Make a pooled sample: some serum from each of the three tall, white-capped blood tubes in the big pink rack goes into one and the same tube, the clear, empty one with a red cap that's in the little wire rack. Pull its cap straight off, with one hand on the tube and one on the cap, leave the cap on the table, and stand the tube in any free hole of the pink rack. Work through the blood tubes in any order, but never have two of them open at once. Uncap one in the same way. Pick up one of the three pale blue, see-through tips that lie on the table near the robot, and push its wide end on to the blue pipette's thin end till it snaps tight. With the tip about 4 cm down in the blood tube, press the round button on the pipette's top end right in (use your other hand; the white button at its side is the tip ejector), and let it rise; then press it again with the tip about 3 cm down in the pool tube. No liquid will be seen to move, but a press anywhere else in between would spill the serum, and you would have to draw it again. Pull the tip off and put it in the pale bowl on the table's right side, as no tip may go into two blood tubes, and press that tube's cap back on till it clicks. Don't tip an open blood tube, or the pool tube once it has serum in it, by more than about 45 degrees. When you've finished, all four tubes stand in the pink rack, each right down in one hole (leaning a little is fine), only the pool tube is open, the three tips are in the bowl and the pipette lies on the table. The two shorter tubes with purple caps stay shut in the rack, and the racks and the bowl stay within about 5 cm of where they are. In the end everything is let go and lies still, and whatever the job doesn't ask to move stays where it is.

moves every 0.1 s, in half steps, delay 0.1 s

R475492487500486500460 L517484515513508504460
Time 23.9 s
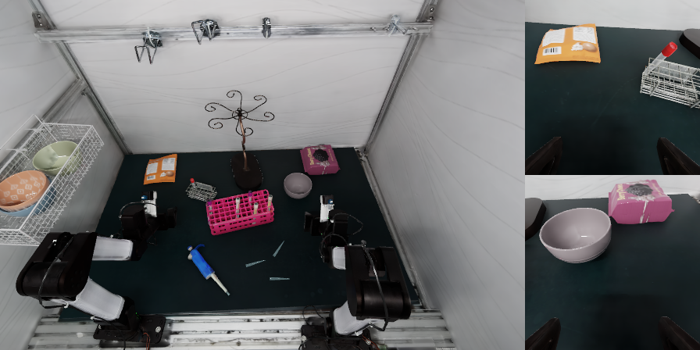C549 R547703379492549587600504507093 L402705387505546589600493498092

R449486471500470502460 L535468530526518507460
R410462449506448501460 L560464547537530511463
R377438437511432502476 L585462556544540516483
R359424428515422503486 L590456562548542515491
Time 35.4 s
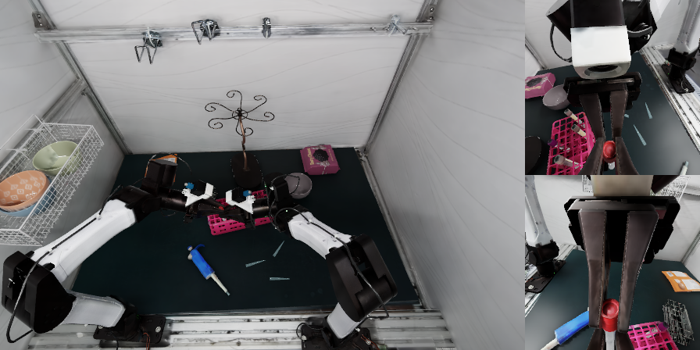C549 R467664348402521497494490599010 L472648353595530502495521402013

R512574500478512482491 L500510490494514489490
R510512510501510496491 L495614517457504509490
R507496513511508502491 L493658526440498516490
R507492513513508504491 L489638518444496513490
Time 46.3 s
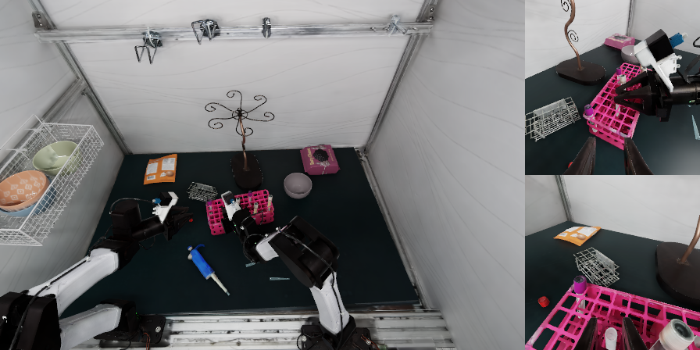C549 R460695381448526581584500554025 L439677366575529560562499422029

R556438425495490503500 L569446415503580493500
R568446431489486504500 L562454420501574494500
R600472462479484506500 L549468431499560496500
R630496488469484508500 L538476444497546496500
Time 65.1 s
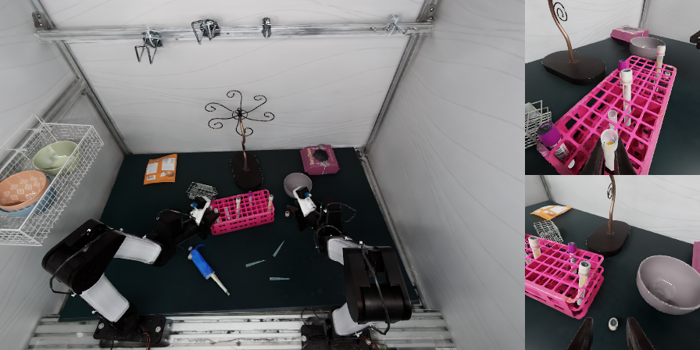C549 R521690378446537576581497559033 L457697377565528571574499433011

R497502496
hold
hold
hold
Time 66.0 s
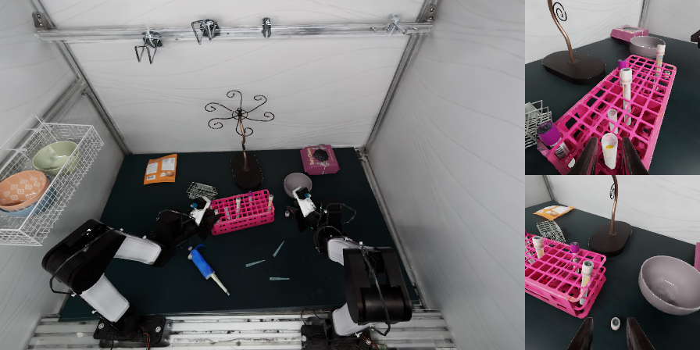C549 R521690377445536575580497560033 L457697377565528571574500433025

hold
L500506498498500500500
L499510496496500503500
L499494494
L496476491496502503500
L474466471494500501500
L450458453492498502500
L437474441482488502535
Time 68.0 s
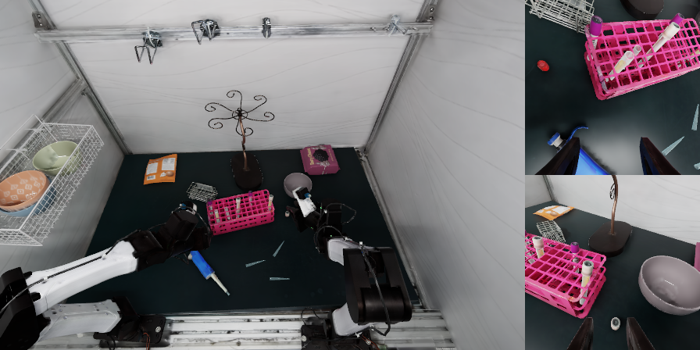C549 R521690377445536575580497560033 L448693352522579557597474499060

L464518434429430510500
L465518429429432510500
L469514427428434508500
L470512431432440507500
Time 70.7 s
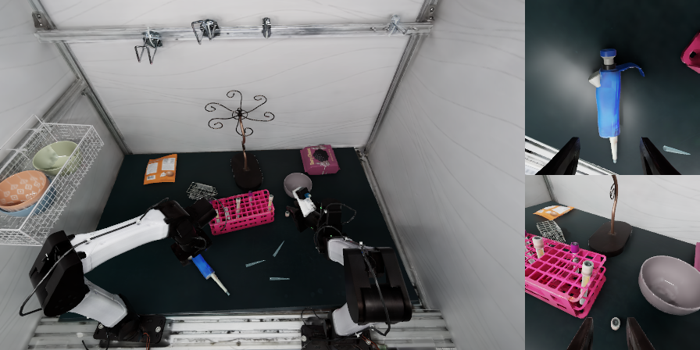C549 R521690377445536575580497560033 L444701335497600500574502567060

L504588509
L506568511
L504558507504502497500
L503538505
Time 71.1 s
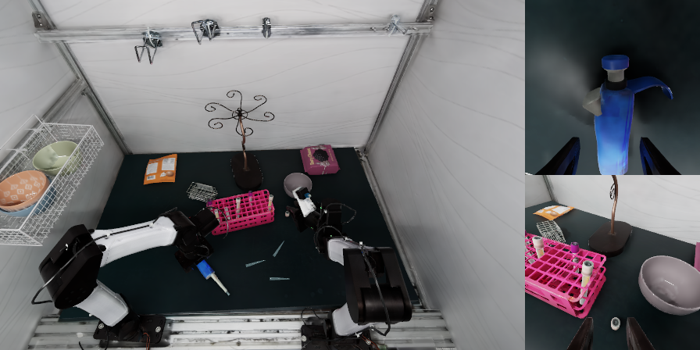C549 R521690377445536575580497560033 L443713334496600499574504567060

L501526506
L500518502
L496516499
L495516497
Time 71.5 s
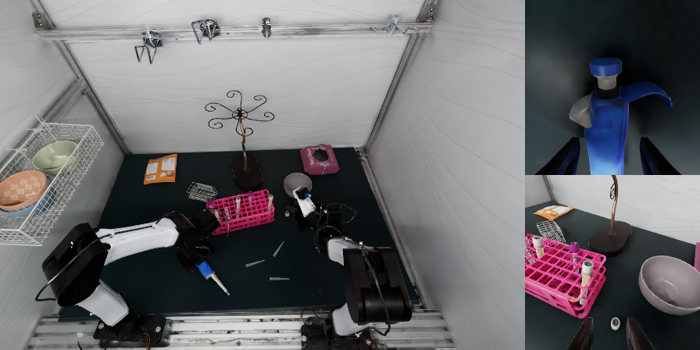C549 R521690377445536575580497560033 L444715336498600500574501567060

L493516497
L493514497
L496510499
L498504500
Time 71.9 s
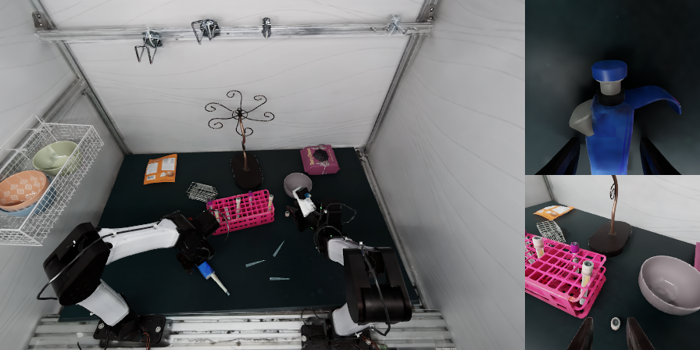C549 R521690377445536575580497560033 L444717335497600500574502567060

hold
hold
hold
hold
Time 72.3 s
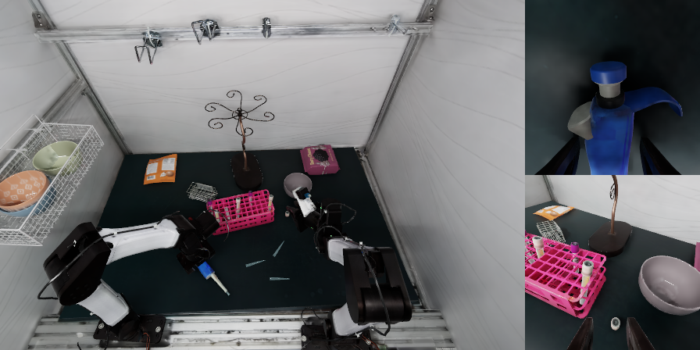C549 R521690377445536575580497560033 L444717335497600500575502567060

L500500500498498500460
L500500498498498500460
L500500500500498500460
L500500500500500500469
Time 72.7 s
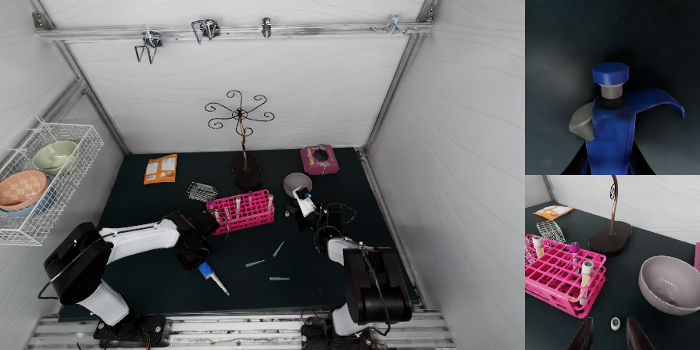C549 R521690377445536575580497560033 L443717335497600500575502567032

L500500500500500500469
L500500500500500500469
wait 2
L495472495498500502490
L490446490495500505490
R499506496498498498500 L498408498502504502490
R496512491497494496500 L509374515513510495490
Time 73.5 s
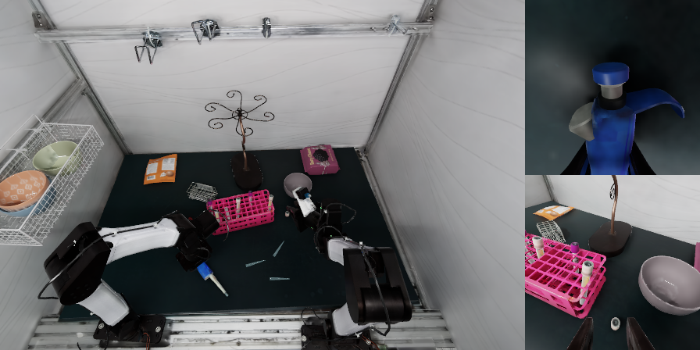C549 R521690377445536575580497560033 L443715334495600498574505567032

R492518479495482485493 L521368522530524488490
R488522470493470475493 L523380522542538485490
R484520458494454462495 L524402518550552486490
R482512451497442456500 L531410520556558485490
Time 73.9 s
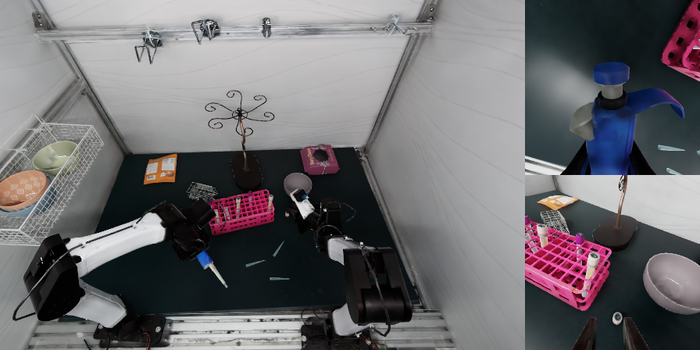C549 R520692375443542571575491566027 L446698338503599512580491559032

R480514443498434449500 L536412527564562481490
R481522435493432446500 L541414533567564480490
R481528426491430445500 L546410536571566478490
R480532422489430445500 L555402540575566475490
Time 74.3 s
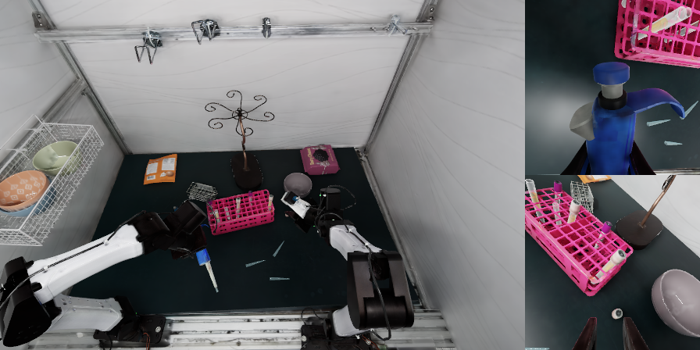C549 R519691371438555556549472582027 L448688340517593533592473529032

R480534418487428445500 L559398539576566473490
R480540418484430442500 L563390538577568468490
R488546419482432440500 L564386536577568466490
R492546418482434438500 L564378534578570464490
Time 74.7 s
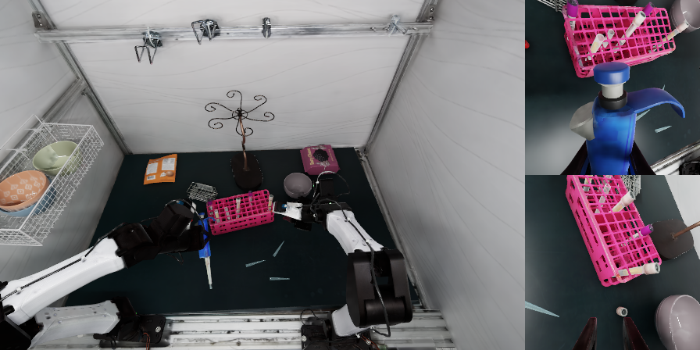C549 R516692365440571538511460591027 L453680344538579549592462490032

R496544419482434438500 L564372532580570463490
R498540419481436436500 L567366527582572461490
R500536420481436436500 L566360524586574460490
R505534422483436436500 L565356518588574460490
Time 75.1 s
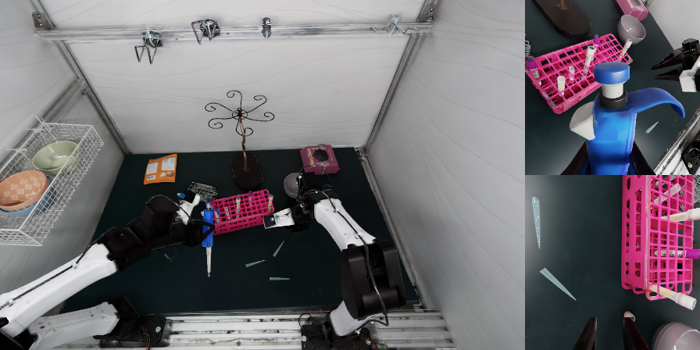C549 R514694358454586521470463588027 L458671350561559553579459455032

R509532425483438436500 L562352514590574460490
R512530426483438436500 L561354508590576460490
R511526433484444440500 L556358505588576460490
R512524436485448444500 L551358502588574462490
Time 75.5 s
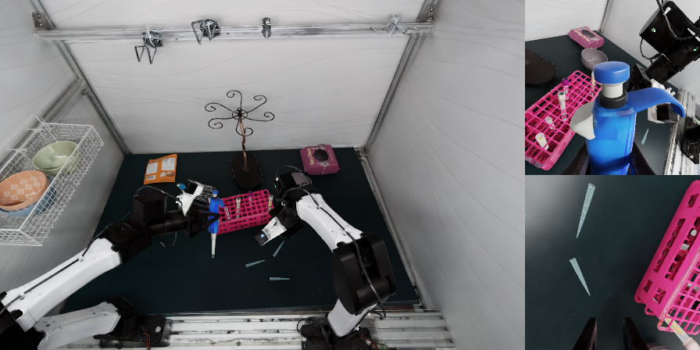C549 R513696352475596510435476572027 L465661355582536545556467424032

R515520444484460452500 L547354499586570462490
R519518451484470460500 L542346496586566462490
R523514463484482471500 L533358491579554466490
R526512468485490478500 L524376487567544470490
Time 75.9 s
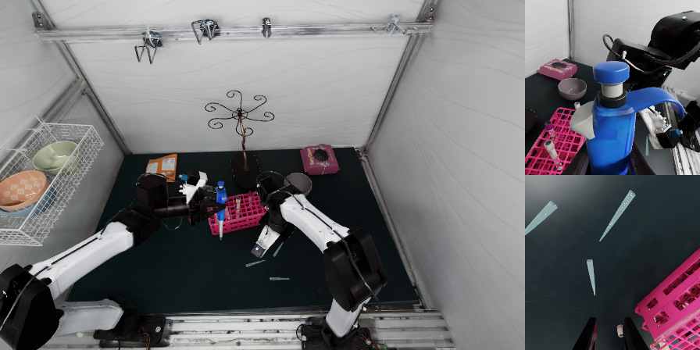C549 R511696348492599508418489557027 L471652360595516526529482406032

R525510471485496485500 L515402481553532477490
R520510469485498487500 L509418482541522482490
R518510470484498489500 L505428483536514485490
R516510470484498489500 L503434485530510486490
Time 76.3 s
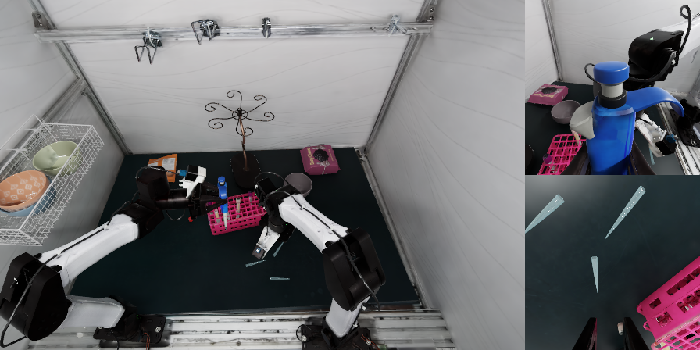C549 R513696348495600508417492555027 L474646360598507516516493402032

R515510473484498491500 L502436489528508488490
R512508477489498494500 L502440489526508489490
R507502484493500495500 L500446490524506489490
R502500491 L500462492519504492490
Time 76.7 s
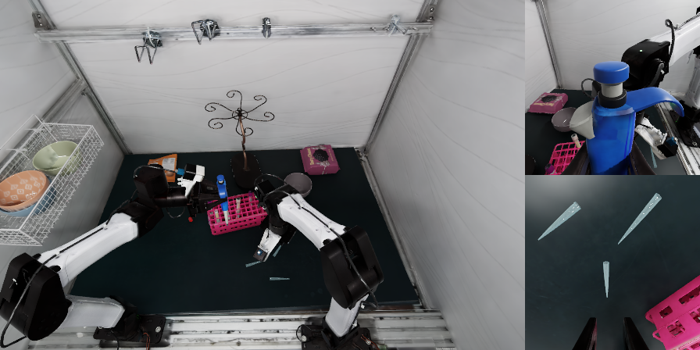C549 R514697345499600502416498555027 L474641359599503513513499401032

R501500496 L499478494511502496490
L499484496505500497490
L498488498
L498494498
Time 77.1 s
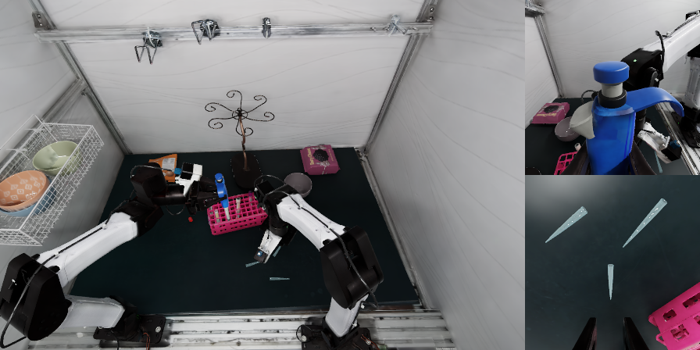C549 R515697344500600501416500554027 L474638359599500512512505401032

hold
hold
hold
L500504502
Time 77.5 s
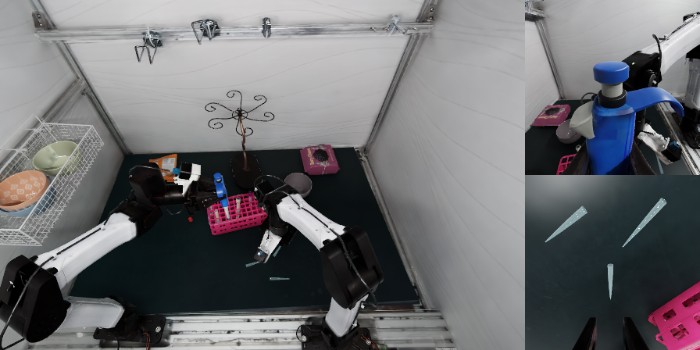C549 R515697344500600501416500554027 L474637358599499512512506401032

L500504502
L500504502
L500504502
hold
L500504502
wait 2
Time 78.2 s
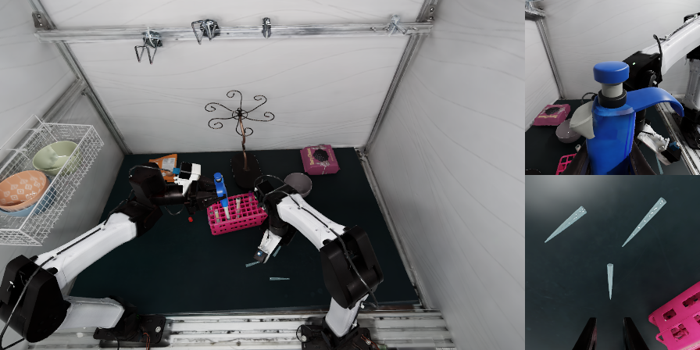C549 R515697344500600501416499555027 L474637358599499512512506401032

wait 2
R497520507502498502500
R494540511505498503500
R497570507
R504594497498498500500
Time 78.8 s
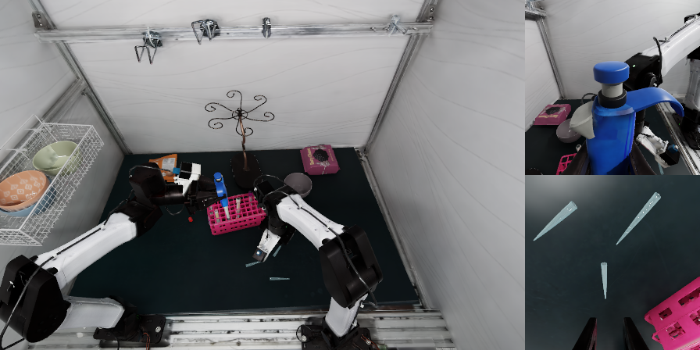C549 R514700346499600503416497555027 L474637359599499512512506401032

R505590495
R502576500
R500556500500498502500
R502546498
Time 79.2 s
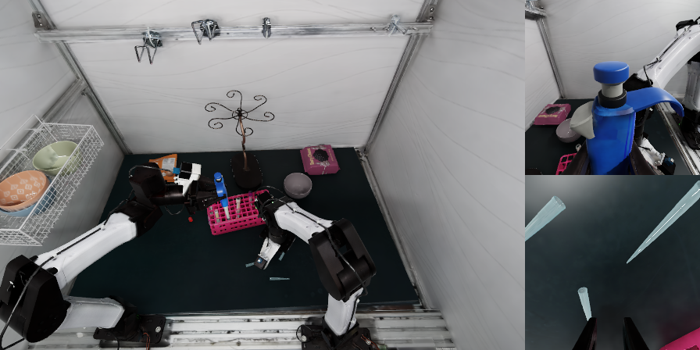C549 R514713345500600502416499555027 L474637359599499512512505401032

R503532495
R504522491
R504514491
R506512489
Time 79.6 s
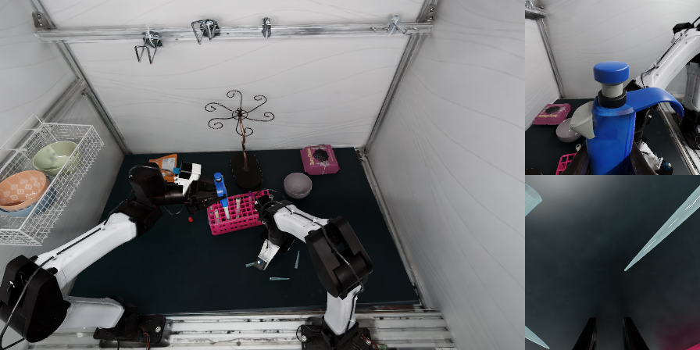C549 R514716346499600503416497555027 L474637359599499512512505401032

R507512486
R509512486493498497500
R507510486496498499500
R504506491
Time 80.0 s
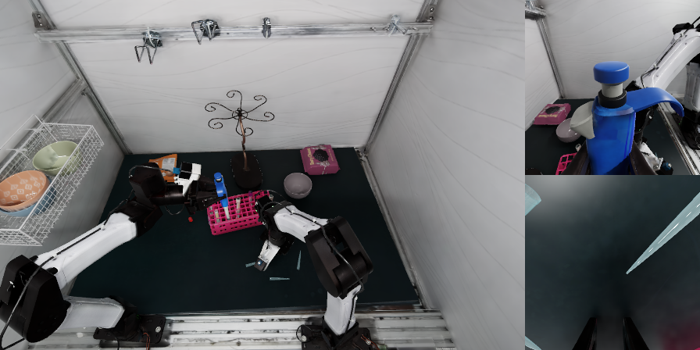C549 R514717345499600503416498554027 L474637359599499512512505401032

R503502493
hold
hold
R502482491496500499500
